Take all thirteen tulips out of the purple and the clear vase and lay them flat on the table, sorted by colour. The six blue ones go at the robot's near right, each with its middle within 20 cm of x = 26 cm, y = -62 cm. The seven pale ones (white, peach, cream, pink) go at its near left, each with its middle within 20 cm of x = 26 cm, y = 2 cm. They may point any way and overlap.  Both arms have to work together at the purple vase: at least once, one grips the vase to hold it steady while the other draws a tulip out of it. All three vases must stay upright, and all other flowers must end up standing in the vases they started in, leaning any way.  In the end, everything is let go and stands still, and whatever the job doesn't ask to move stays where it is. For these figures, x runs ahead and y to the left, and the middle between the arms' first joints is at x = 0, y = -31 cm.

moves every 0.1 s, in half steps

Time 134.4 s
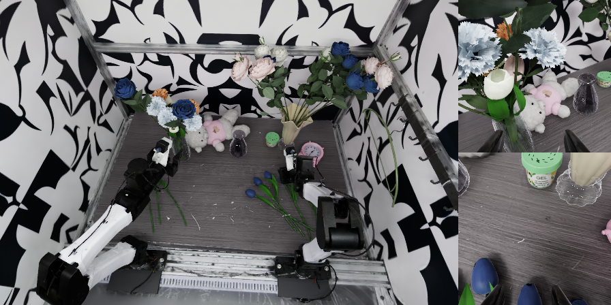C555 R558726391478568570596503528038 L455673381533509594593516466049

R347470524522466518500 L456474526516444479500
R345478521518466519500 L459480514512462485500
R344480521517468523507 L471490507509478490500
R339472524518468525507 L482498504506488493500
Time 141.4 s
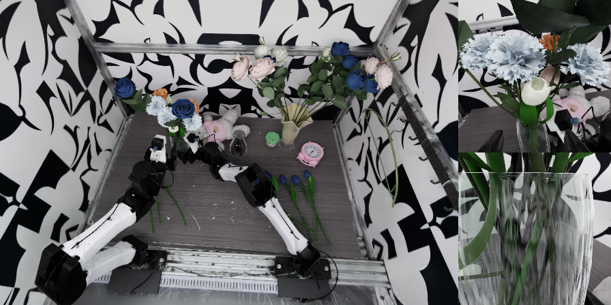C555 R443719416411501545545498589080 L448669384512500599599511488049

R500504500 L502500509
R500504500 L502500515
R500504500 L506496533
R500504500 L505484545
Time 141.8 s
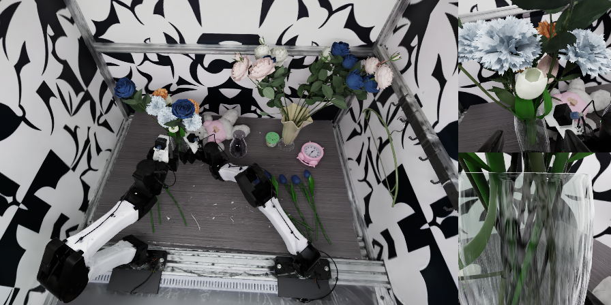C555 R443719416411501546546498589080 L450674387513505599598513487049

R500504500 L506470555507502496500
R500504500 L505456559512502495500
R500504500 L507452560514502493500
R500504500 L509454558514502493500
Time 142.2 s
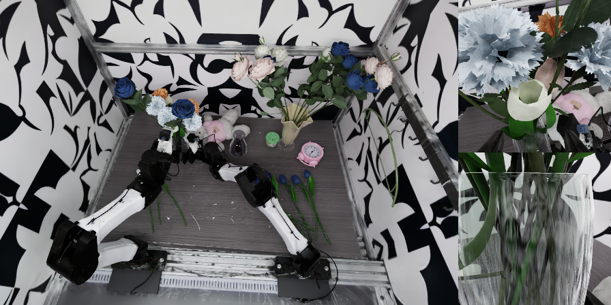C555 R443719416411501546546498589080 L451675395512507599598513487049

R500504500 L508456548512502493500
R500504500 L502458538512502493500
R500504500 L500456523512502493500
R500504500 L496460514512502493500
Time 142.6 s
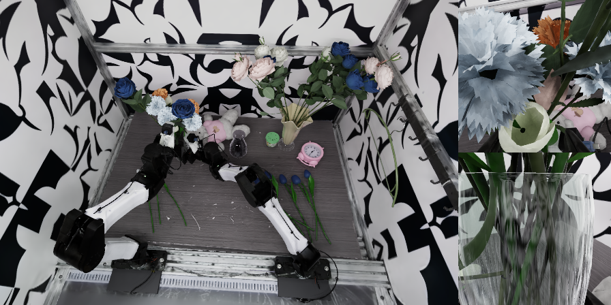C555 R443719416411501546545498589080 L452674401513506599598513486049

L498462508512500495500
R500504500 L498464508510500494500
L496466507510500494500
L496466507510500494500
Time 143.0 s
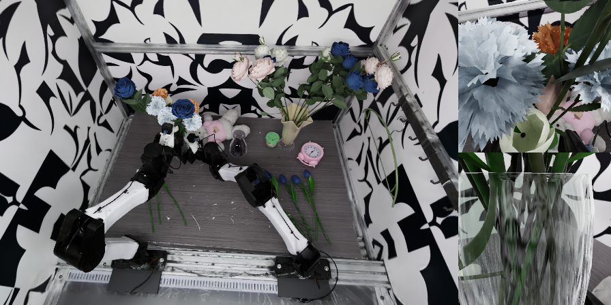C555 R443719416411501546545498589080 L452673401513504599598512486049

L497472505509500496500
L499482504505500497500
L499492502
hold
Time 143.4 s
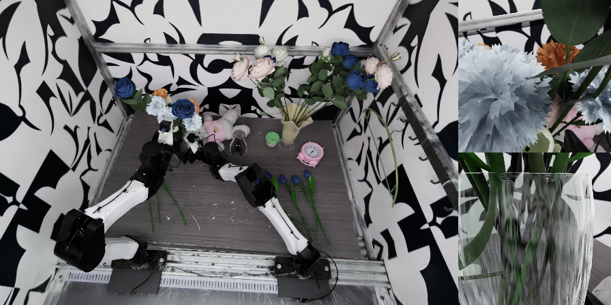C555 R443719416411501546545498589080 L452669402513501599598511486049

hold
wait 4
L500502500500500500495
L500502500500500500495
L500502500500500500494
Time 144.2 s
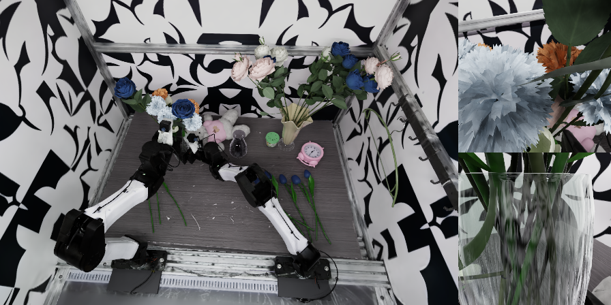C555 R443719416411501546545498589080 L452669402514501599598511486044

L500502500500500500494
L500502500500500500494
L500502500500500500494
L500502500500500500494
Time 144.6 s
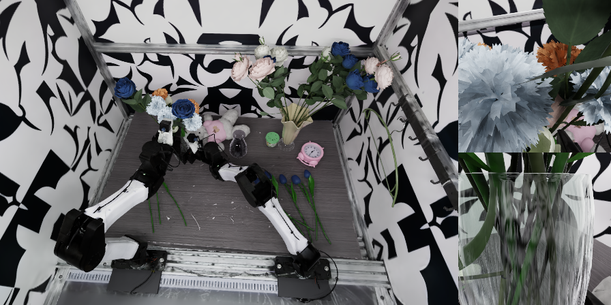C555 R443719416411501546545498589080 L452669402514501599598511486035

L501502498500500500494
L501502498500500500494
L501502498500500500494
L501502498500500500494
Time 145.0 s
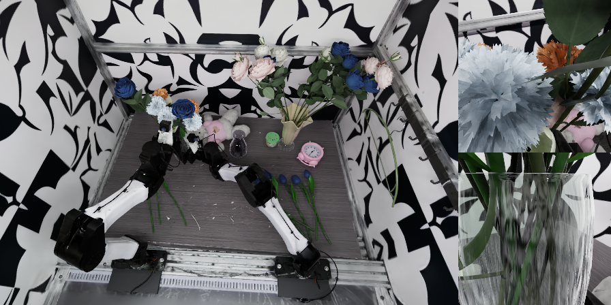C555 R443719416411501546545498589080 L452669402514501599598511486028

L500502500500500500494
L500502500500500500495
L501502498500500500495
L499494502500500500507
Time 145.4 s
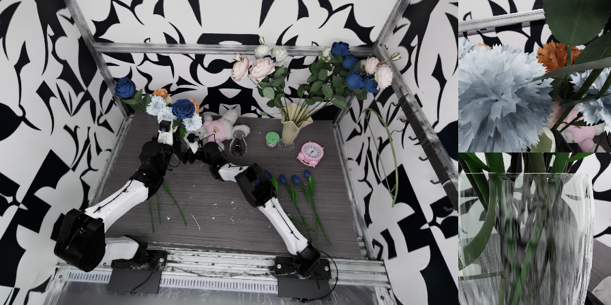C555 R443719416411501546545498589080 L452669402514501599598511486028

L499486504
L499470502
L501452498502500501500
L505442483510500503500
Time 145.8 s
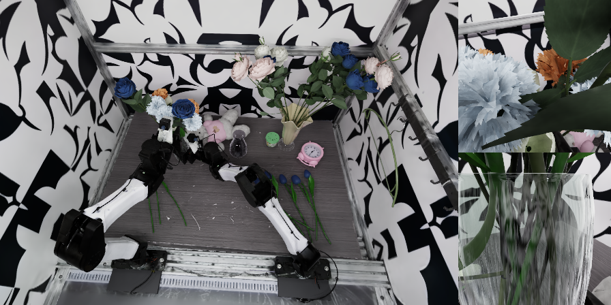C555 R443719416411501546545498589080 L452667403514501599599511486028

L509444465515500506500
L509444451521498508500
L513448443523498508500
L511462441524498510500
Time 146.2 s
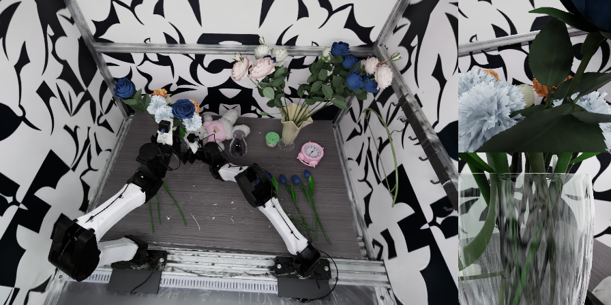C555 R443719416411501546545498589080 L454660396515492599598514487028

L509468440526496511500
L510476439530496512500
L513476435532496511500
L511476437533496509500
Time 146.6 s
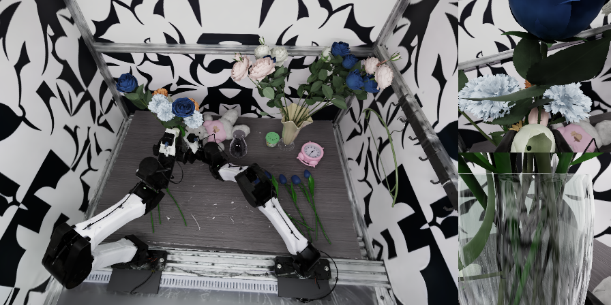C555 R443719416411501545545498589080 L457659388515481597597521489027

L509472440531498506500
L506468454524498504500
L505464466518500503500
L504444468512500501500
